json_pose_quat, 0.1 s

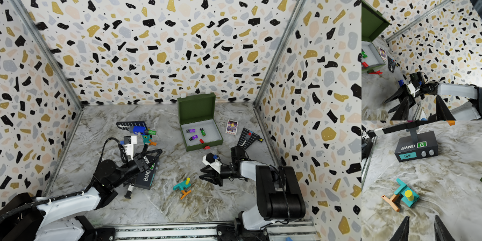R 234 -165 74, 15 87 -46, 95 -25 -18, 33. L 243 24 261, 52 -85 12, -47 -17 86, 32. Camera -119 -55 884, 64 -2 -77, -3 -100 0
{"right": {"position": [0.234, -0.165, 0.074], "rotation": [0.374, -0.706, -0.482, -0.359], "gripper": 0.033}, "left": {"position": [0.243, 0.024, 0.261], "rotation": [0.645, 0.664, 0.011, 0.379], "gripper": 0.032}}

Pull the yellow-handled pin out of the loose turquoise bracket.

{"right": {"position": [0.213, -0.149, 0.071], "rotation": [0.376, -0.666, -0.515, -0.387], "gripper": 0.034}, "left": {"position": [0.240, 0.002, 0.223], "rotation": [0.569, 0.715, -0.005, 0.407], "gripper": 0.031}}
